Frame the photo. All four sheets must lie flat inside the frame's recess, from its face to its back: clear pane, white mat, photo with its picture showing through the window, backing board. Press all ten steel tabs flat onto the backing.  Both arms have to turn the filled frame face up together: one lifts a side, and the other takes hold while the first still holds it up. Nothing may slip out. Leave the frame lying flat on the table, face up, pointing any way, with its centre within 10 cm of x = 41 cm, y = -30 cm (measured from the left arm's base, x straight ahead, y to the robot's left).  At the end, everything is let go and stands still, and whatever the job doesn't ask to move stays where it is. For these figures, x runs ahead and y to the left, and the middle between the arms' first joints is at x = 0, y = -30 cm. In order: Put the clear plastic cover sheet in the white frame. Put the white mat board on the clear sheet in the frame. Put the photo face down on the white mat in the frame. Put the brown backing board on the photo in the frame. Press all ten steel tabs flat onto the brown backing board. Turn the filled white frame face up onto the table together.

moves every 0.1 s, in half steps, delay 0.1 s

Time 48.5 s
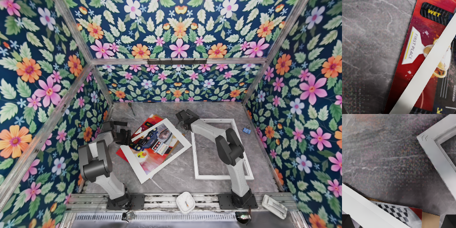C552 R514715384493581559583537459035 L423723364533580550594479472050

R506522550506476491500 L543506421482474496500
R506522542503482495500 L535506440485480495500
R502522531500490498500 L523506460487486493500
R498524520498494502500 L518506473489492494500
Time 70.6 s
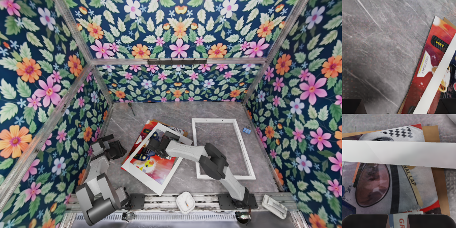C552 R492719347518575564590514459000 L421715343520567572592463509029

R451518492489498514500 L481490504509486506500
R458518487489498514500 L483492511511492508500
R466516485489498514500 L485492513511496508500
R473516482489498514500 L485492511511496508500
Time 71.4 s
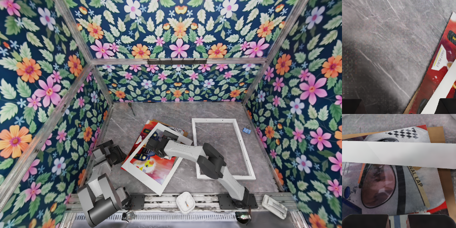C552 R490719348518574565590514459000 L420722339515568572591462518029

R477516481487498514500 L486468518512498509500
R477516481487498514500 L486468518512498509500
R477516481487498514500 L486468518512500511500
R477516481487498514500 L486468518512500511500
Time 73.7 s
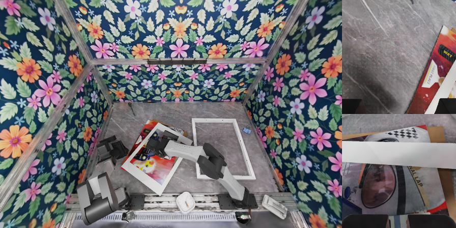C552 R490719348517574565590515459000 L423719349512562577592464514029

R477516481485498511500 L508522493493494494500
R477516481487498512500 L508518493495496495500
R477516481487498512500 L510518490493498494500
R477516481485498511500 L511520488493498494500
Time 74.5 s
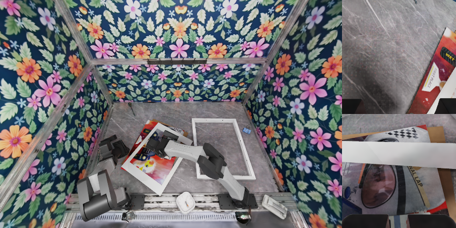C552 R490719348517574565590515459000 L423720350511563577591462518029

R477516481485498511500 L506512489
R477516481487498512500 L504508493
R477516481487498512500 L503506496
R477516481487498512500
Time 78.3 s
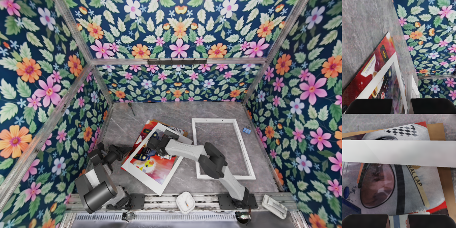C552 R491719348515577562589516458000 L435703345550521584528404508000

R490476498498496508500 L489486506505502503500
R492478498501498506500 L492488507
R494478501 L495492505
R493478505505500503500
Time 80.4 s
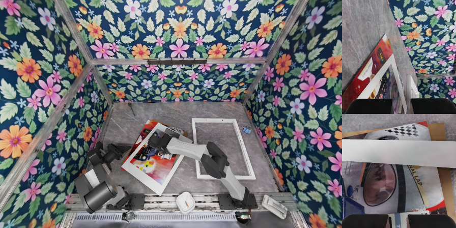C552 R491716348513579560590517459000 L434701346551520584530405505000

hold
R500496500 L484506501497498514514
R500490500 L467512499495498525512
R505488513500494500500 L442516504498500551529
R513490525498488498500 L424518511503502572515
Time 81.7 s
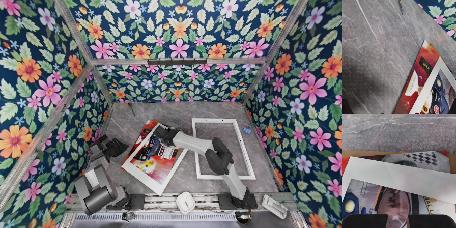C552 R492713361502576565594522472000 L423713351528552581578438512044

R519554477489492492500 L509540486491496502500
R521556478488494491500 L513538484490498498500
R521554480488494491500 L517532485493500496500
R519554479489496492500 L517528485493500496500
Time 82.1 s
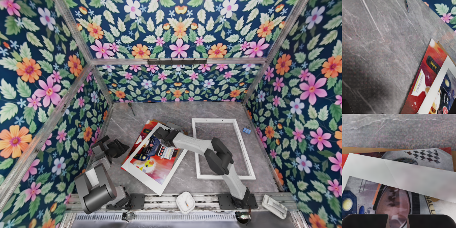C552 R492715361501576565594522473000 L422716351525554581580441515044

R521552480488496489500 L520524484493502496500
R523550480488496489500 L520524484493502496500
R521548480488496489500 L519524486493502496500
R523548480488496489500 L519524486493502496500
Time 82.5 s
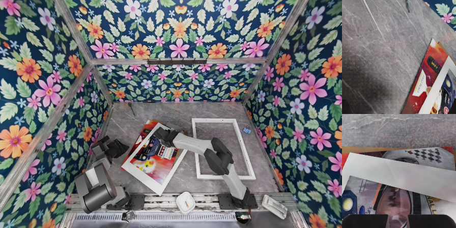C552 R492716361500576565594523473000 L422717351525554581580441515044

R523548480488496489500 L515520487495500497500
R523548480488496489500 L508510493
R518542483490496490500 L502504498
R512532490493496492500
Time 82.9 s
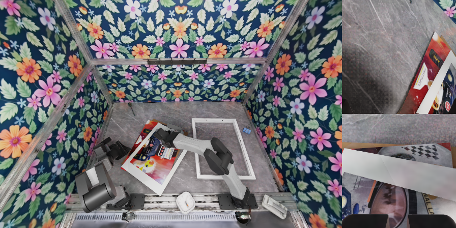C552 R493718359501577563594520474000 L424720349526556579579441516044

R509524494495498495500
R509520496495500495500
R507518497
R507518497
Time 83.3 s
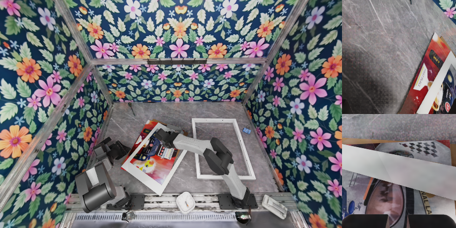C552 R493719359501578562595519475000 L424720349526556579579441516044

R505516497
R506516499
R504516499
R504516499
R504516499
R504516499
R504516499
R505516497
R504516499
R502518498 L512500502
R498520498 L522500504
R495520497 L525500505
R493520496 L521496506
R491518496 L520496504500498498500
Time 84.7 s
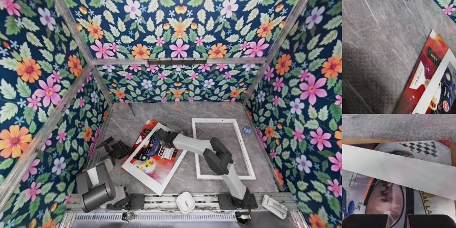C552 R493719359502579562595518475000 L428720350526556579579441515044

R487518493 L522496504
R487520493 L522496503
R487518493 L520496500499504496500
R489518492 L521496498499506494500
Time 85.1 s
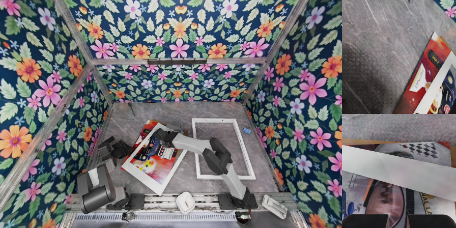C552 R493719359503578562595517474000 L428720351523556579580443518045

R488518491 L519496498501506494500
R488520491 L519496498501506494500
R488518491 L521496496499506494500
R488518491 L519496496499506494500
R488518491 L519496498501506494500
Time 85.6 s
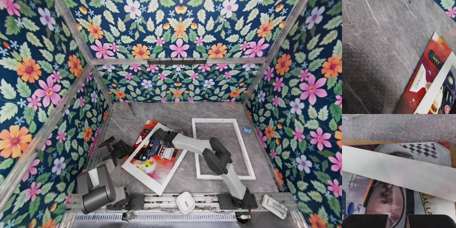C552 R493719359503578562595517474000 L428720351522557579580443518045

R488518491 L519496496502506492500
R488518491 L519496496500506492500
R488518491 L517496495499506494500
R488518491 L517496497499506494500
R488518489 L517496497499506494500
R488518489 L515496497501504494500
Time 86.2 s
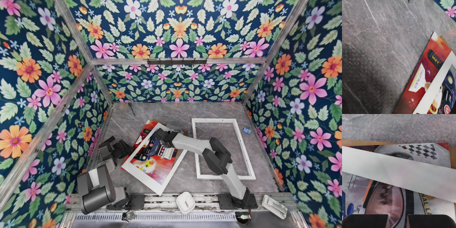C552 R494719360504578563595517474000 L428720351522557579580443518046

R486518489 L513496499501504494500
R486520487 L511496498501504494500
R484518487495498503500 L509496498501504494500
R482518486495498503500 L506496499
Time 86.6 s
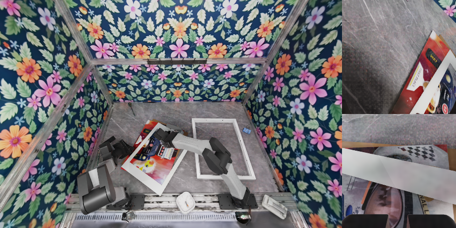C552 R494719360505577563595516474000 L429720351524556579580442517046

R483518484493496505500 L502498498
R481518484493496505500 L500498500
R481520484493496505500
R479520481492496507500
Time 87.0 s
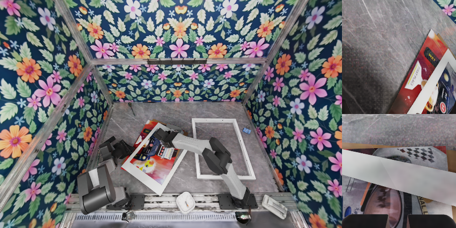C552 R495719360505577564595515474000 L430720350525556579579441517046

R479518481492496507500
R479518481492496507500
R481518484492496507500 L500496498500498498500
R480518486492496507500 L503494496501496496500
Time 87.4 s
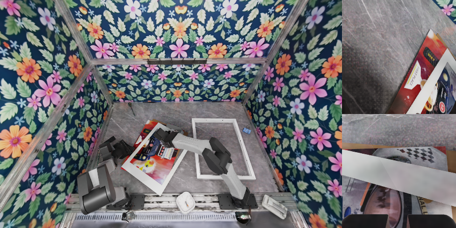C552 R495719360506577564595515474000 L430720350526556579579440516046

R480518486492498507500 L505488497501496494500
R480516488492498507500 L506484499502498490500
R478514487492498507500 L505478497503498486500
R478512487492496509500 L501474496506498483500
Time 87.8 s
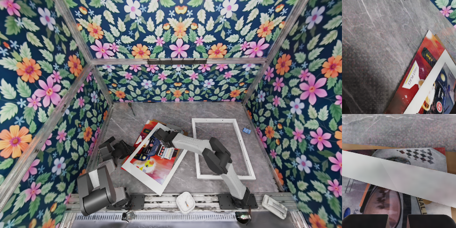C552 R495719361506576564595514474000 L431719350527555579577438517046

R478510487492496509500 L499466494506498481492
R478508489492496509500 L498462491506500479492
R479506492492498509500 L502454488507500477492
R479504492492498511500 L504446489509500475500
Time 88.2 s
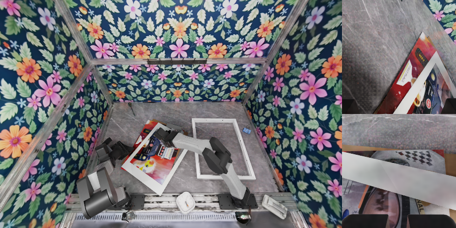C552 R496719361507576564596514474000 L432715348533550580569429516037

R479500492492496511500 L502440492511498476493
R480498488492496511500 L501438494511500476500
R482498488492496511500 L502448498509498475492
R482500488492496511500 L503454505509496475500
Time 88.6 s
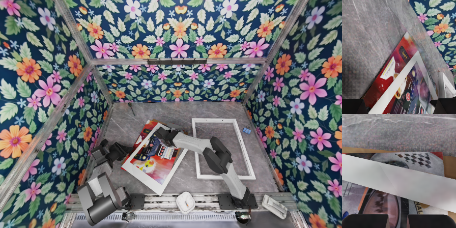C552 R496718362507577564596513474000 L434708345542540581556418512028

R482500488492496511500 L502462511510494471490
R480502486492496511500 L504474511509492467500
R480502486492496509500 L502490509503490464490
R481504484492496509500 L501500506495488464500
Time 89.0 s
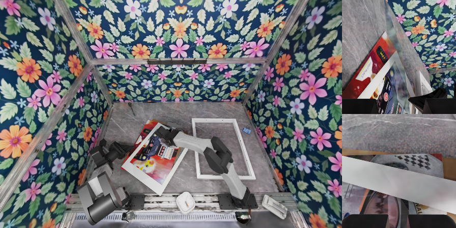C552 R497717362506577564595514473000 L438701346551524583542409500017

R481504484492496509500 L491506506491486474494
R481504484492496509500 L481506510491484486500
R481504484492496509500 L469506512492482498495
R481504484492496509500 L458506514497482505500
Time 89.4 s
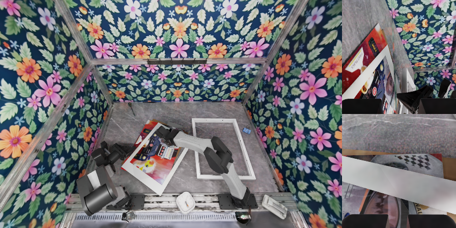C552 R497717362506577564595514473000 L441701345556517581527404502011

R481504484492496509500 L458504516498482508489
R481504484494496507500 L459502520503482513490
R480504486494496507500 L460502524503482515500
R483506484494496507500 L460502524503482515500
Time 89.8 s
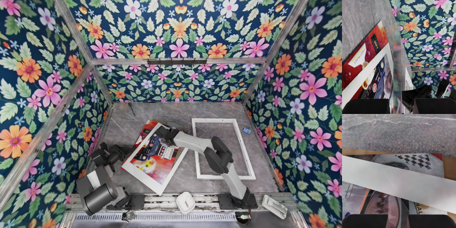C552 R496717362506577563595515473000 L441701343556518581524403505003

R483506484494496507500 L460502524505482515500
R483506484494496507500 L460500524505484515497
R485506485495498505500 L464502525503484515497
R487506485495498503500 L468500524503486513497
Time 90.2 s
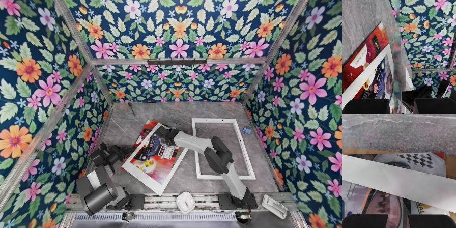C552 R496717362504577563595516474000 L440701343555518581524403505003

R489504485495498503500 L471500523501486513497
R491504486 L476500519502488511497
R492504488 L481500514501490506497
R496504491 L488500508501494504498
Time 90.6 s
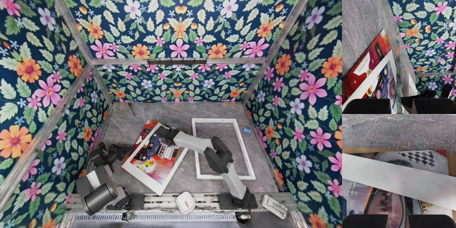C552 R495717362503578562595518473000 L437701345551519584528404505002

R499504494 L495500505
R499504494
R499504494
R501504494
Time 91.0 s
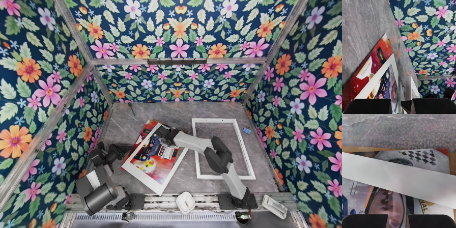C552 R495717362502578562595518473000 L436702346549520585530405505001

R501504494
R501504494
R501504494
R501504494
R501504494
R501504494
R513480495
R526456495
R545430511
R559408529504496503500
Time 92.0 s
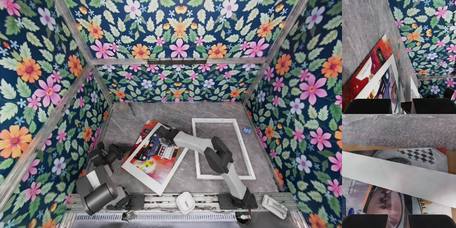C552 R496717360503580560595516473000 L436701346549520585530405505001

R590396560505496503500 L507480497
R614386579508496502500 L513460497
R628384580510494500500 L522420494
R632390572509490498500 L527390495
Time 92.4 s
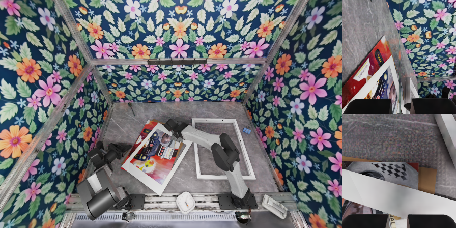C552 R511714366506585552596510473000 L435698347548521585530405507001

R633400556507488495500 L562398498504506501499
R635406548507486495500 L589422504504508499499
R641408539507486495500 L613466505495510493499
R644408536509484496500 L621496509488506489499
